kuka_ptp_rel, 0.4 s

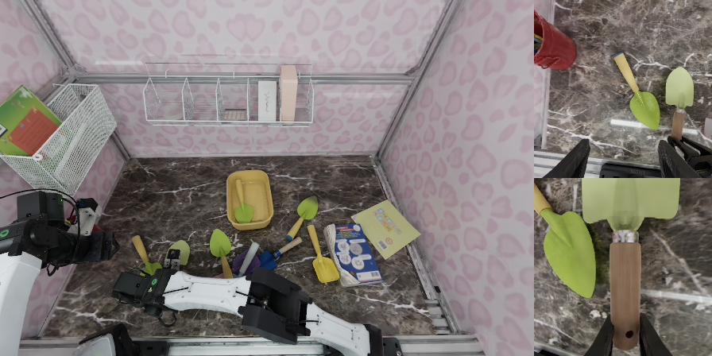R joints 78 140 120 -50 13 78, 149 228 43, 27 27 -92, 1 -96 -28, 23. L joints 20 61 64 -72 5 12, 217 365 205, 35 3 -93, 11 -99 1, 62. Camera -45 -59 803, 64 -1 -77, -1 -100 0

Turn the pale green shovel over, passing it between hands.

R: PTP_REL {A1 0.05, A2 0.17, A3 0.07, A4 -0.12, A5 0.04, A6 0.28}
R: GRIP(0.0)
L: PTP_REL {A1 -0.24, A2 0.25, A3 0.05, A4 -0.06, A5 -0.23, A6 -0.16}
L: GRIP(62.0)
